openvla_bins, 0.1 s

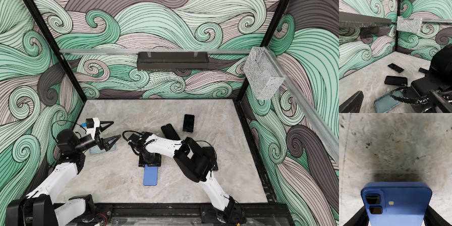R -98 285 891, 2 67 74, 100 -2 -1, 71. L -251 76 754, 85 -41 34, 53 60 -59, 93. Camera 885, 0 -65 -76

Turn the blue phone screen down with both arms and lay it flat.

128 129 129 128 128 128 159 128 128 128 128 128 128 255
